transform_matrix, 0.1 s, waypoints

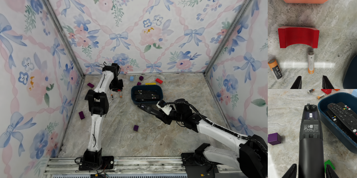R 251 -91 124, 45 66 -60, 82 -57 0, 39. L 499 183 66, 8 -15 -98, 10 -98 16, 32. Camera -118 68 882, 61 0 -80, -3 -100 -2
right matrix: 0.342 0.823 0.454 0.251 0.491 -0.569 0.660 -0.091 0.801 -0.003 -0.599 0.124; gripper: 0.039
left matrix: 0.992 0.097 0.082 0.499 0.109 -0.982 -0.154 0.183 0.066 0.162 -0.985 0.066; gripper: 0.032

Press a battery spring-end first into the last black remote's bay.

right matrix: 0.270 0.803 0.532 0.256 0.450 -0.593 0.667 -0.063 0.851 0.059 -0.521 0.122; gripper: 0.000
left matrix: 0.992 0.096 0.084 0.499 0.108 -0.982 -0.154 0.183 0.067 0.162 -0.985 0.066
